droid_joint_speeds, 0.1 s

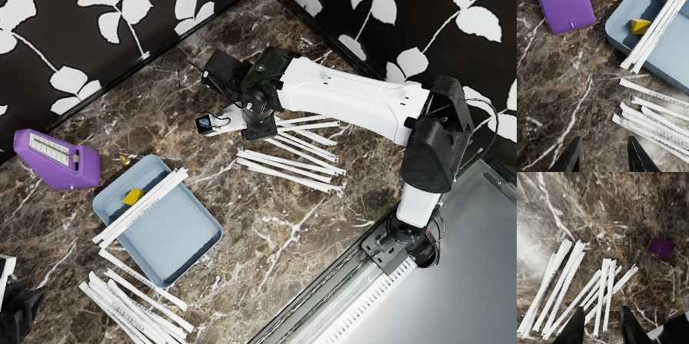R joints 21 108 92 -63 8 -43, 381 -184 120, 19 -6 -98, 87 -45 20, 37. L joints 20 102 83 -58 32 67, 384 345 141, 34 -45 -82, -78 -62 1, 43. Camera 138 13 781, 22 -20 -96, -65 -76 0

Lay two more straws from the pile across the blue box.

[-0.40, 0.01, 0.03, -0.22, -0.18, -0.20, 0.59, 0.00, 0.00, 0.00, 0.00, 0.00, 0.00, 0.53]
